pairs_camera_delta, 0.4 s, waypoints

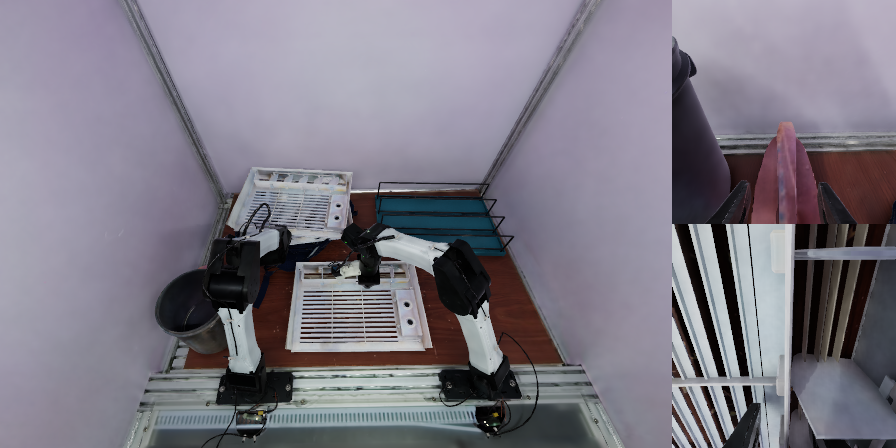R 104 192 908, 1 63 78, 0 -78 63, 31. L -347 122 864, -96 16 25, 3 -78 63, 42. Camera 861, -1 -63 -78

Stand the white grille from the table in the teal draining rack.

R: position x=+1 y=-1 z=+1 rotation rx=+3.6 ry=-0.4 rz=+0.3 grip=-1 | L: rotation rx=-0.1 ry=+0.0 rz=+0.0 grip=+1
